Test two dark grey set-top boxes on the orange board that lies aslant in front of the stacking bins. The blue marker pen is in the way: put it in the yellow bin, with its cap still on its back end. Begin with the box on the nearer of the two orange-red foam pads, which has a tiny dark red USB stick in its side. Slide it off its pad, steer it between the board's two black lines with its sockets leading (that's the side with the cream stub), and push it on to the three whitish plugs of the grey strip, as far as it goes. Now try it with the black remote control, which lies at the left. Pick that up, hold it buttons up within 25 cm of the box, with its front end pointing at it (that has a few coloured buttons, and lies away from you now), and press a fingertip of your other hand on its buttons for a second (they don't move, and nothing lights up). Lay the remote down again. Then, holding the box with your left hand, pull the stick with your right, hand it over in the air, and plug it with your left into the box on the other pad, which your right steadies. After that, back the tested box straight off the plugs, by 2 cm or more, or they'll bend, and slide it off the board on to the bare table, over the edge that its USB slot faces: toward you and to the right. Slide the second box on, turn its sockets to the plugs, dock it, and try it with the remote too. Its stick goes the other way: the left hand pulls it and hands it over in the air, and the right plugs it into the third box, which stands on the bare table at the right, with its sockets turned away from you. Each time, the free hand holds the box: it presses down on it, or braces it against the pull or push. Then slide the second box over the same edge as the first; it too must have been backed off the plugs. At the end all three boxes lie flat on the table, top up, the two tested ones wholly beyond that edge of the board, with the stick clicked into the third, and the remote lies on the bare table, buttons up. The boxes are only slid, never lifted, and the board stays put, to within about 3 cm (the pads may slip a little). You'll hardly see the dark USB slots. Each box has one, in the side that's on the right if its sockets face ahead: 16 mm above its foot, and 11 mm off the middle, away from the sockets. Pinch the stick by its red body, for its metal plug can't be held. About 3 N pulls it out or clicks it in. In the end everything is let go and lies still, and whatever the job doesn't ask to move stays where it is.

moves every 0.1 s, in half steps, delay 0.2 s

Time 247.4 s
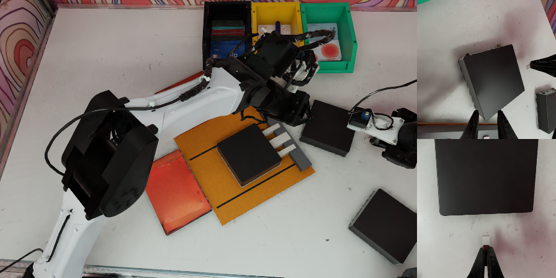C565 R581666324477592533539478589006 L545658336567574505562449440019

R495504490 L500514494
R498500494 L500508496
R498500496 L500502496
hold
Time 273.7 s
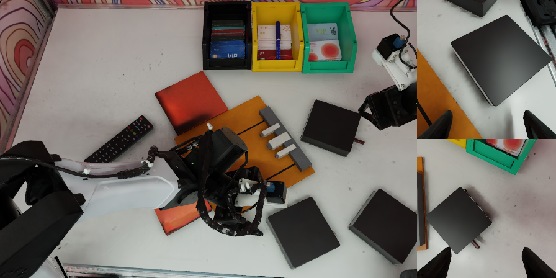C565 R577644336480587544591500542082 L516665290569570483483493402080

L396434562508496503500
L403426566510498501500
L405422567512498501500
L407422567514496499500
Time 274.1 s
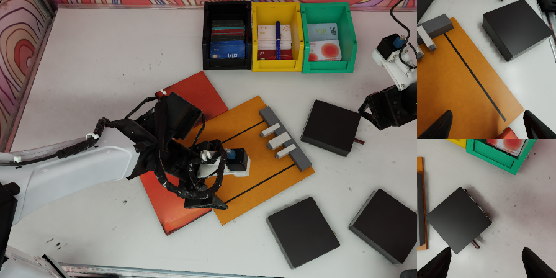C565 R577644336480587544591500542082 L498658301566574487491491401080

L412428563514496501500
L418434558514498501500
L434440549514500499500
L443452542512500499500
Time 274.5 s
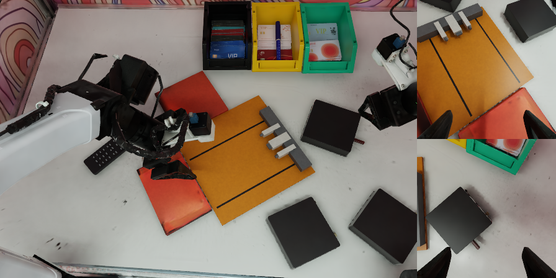C565 R577644336480587544591500542082 L483649314564576493497493400080

L460468527508502499500
L473478518506502500500
L487486511506504500500
L495490508508502497500
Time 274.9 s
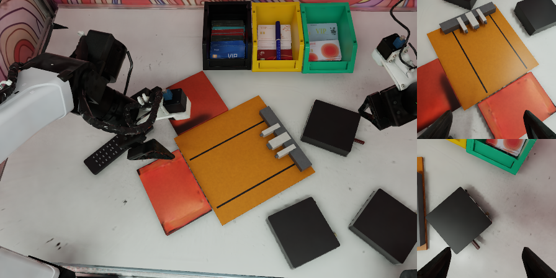C565 R577644336480587544591500542082 L475643319563577496499496400080

L499490510508502497500
L499492514510500497500
L499492514510500497500
L501490516510500497500
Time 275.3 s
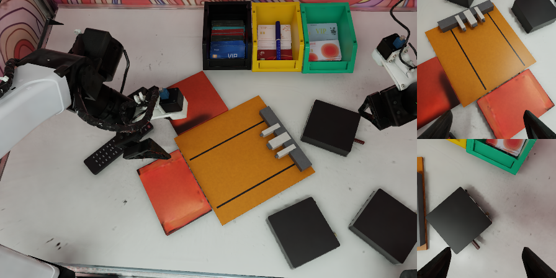C565 R577644336480587544591500542082 L474643318563578494498495400080

L501490514510500497500
L501492514508500497500
L501492512508500497500
L503492508506500498500
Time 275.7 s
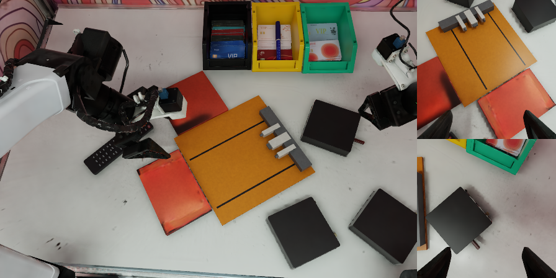C565 R577644336480587544591500542082 L474643319563577496498496400080

L502494504
L502494500
L502494498
L502494498
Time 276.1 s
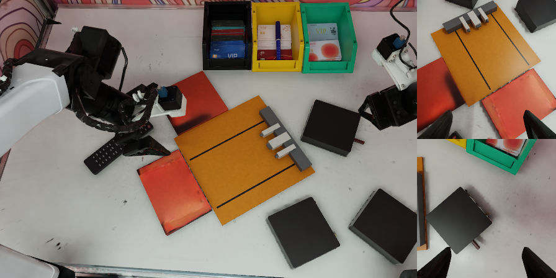C565 R577644336480587544591500542082 L474643321564577497498498400080

L502494498
L502494498
L502496498
hold
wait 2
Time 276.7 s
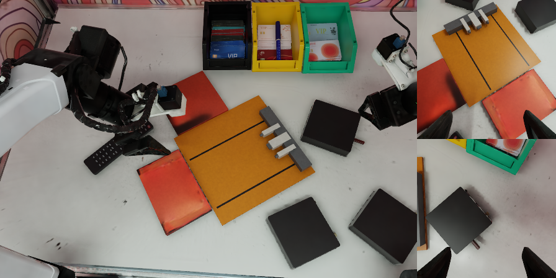C565 R577644336480587544591500542082 L474642321564577498498499400080

hold
hold
hold
hold
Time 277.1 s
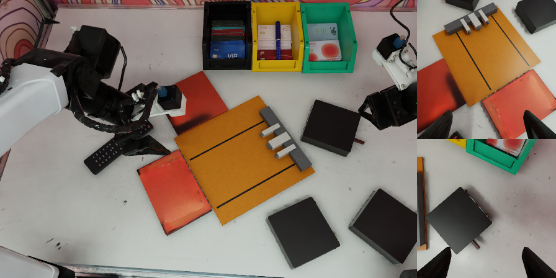C565 R577644336480587544591500542082 L474642321564577498498499400080

hold
hold
hold
hold
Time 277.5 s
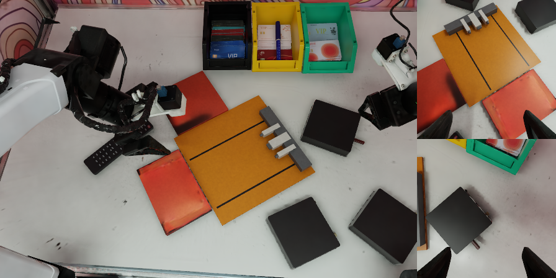C565 R577644336480587544591500542082 L474642321564577498498499400080

hold
hold
hold
hold
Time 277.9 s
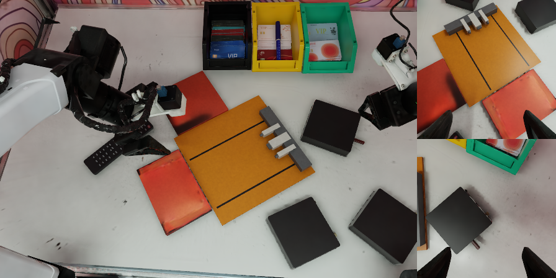C565 R577644336480587544591500542082 L474642321564577498498499400080

done
